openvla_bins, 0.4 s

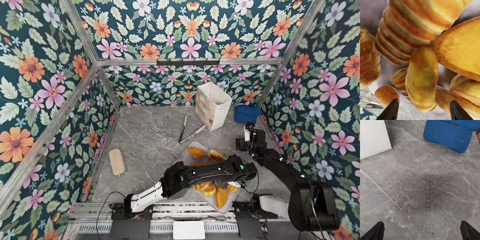R 386 127 875, 10 -11 99, 99 -6 -11, 88. L 195 297 776, -13 39 91, -40 82 -41, 61. Camera 881, -1 -63 -77

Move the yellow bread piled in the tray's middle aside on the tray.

157 130 126 128 142 144 210 125 137 150 118 130 127 169
